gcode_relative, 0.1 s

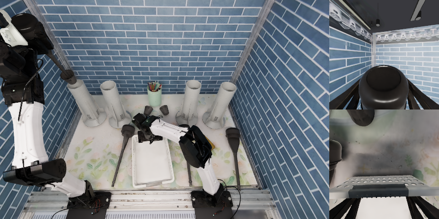R 318 14 66, 27 3 -96, 13 -99 1, 87. L 416 405 663, 89 21 41, 23 -97 0, 86. Camera -128 -57 881, 64 -2 -77, -1 -100 1

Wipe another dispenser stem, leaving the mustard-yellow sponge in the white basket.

T1 G91 G1 X3.2 Y-1.9 Z0.0 A0.0 B0.0 C-0.5 S87.7
T2 G91 G1 X0.9 Y0.5 Z-1.4 A0.1 B0.3 C-0.1 S45.6
